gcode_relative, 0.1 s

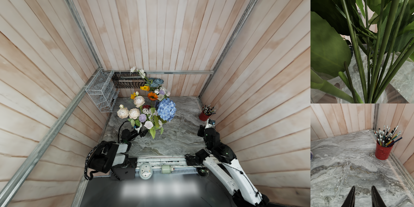R 194 -322 242, 87 -23 -44, -28 -96 -6, 23. L 248 125 165, 56 -83 0, -83 -56 0, 67. Camera -110 63 897, 64 -2 -77, -3 -100 1

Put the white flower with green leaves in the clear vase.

T1 G91 G1 X1.7 Y-19.0 Z-5.5 A0.3 B2.8 C-5.3 S24.2
T2 G91 G1 X0.0 Y0.0 Z0.0 A0.0 B0.0 C0.0 S26.3
